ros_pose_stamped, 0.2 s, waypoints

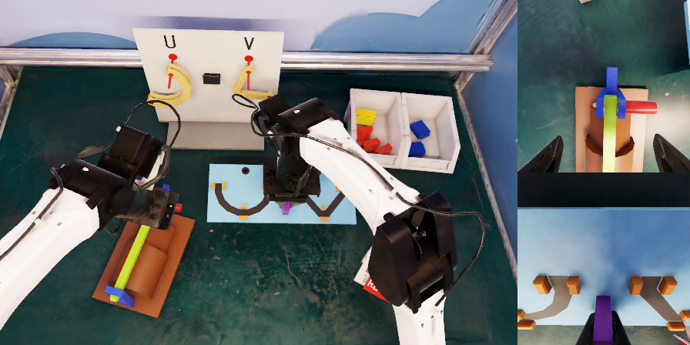R 349 -90 94, -9 2 -100, -1 -100 -2, 12. L 328 175 128, 34 -3 -94, -25 -97 -6, 85. Camera -2 -3 859, 48 -4 -88, -2 -100 3
right_pose: {position: {x: 0.3491, y: -0.0903, z: 0.0944}, orientation: {x: -0.999, y: 0.006, z: 0.045, w: 0.012}}
right_gripper: {position: 0.0120}
left_pose: {position: {x: 0.3280, y: 0.1752, z: 0.1276}, orientation: {x: -0.976, y: 0.131, z: -0.174, w: 0.009}}
left_gripper: {position: 0.0847}

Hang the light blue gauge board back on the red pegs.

right_pose: {position: {x: 0.3531, y: -0.0849, z: 0.1164}, orientation: {x: -0.999, y: 0.010, z: -0.031, w: 0.000}}
right_gripper: {position: 0.0000}
left_pose: {position: {x: 0.3183, y: 0.2145, z: 0.1406}, orientation: {x: -0.975, y: 0.133, z: -0.176, w: 0.010}}
left_gripper: {position: 0.0850}
